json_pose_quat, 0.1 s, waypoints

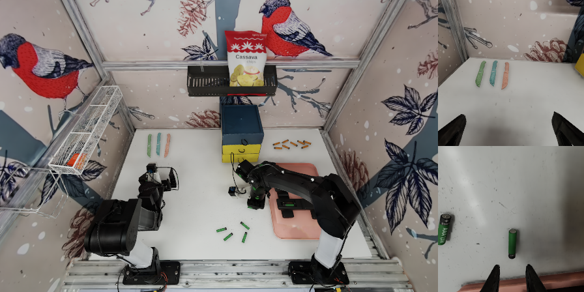R 248 -97 48, -2 -3 -100, 97 -24 -1, 30. L 371 318 120, 98 6 -18, 7 -100 2, 95. Camera -116 53 880, 64 1 -77, 0 -100 -1
{"right": {"position": [0.248, -0.097, 0.048], "rotation": [0.007, 0.787, 0.617, -0.017], "gripper": 0.030}, "left": {"position": [0.371, 0.318, 0.120], "rotation": [0.013, -0.769, -0.033, -0.638], "gripper": 0.095}}

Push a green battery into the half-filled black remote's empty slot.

{"right": {"position": [0.252, -0.081, 0.039], "rotation": [0.004, 0.792, 0.611, 0.000], "gripper": 0.031}}
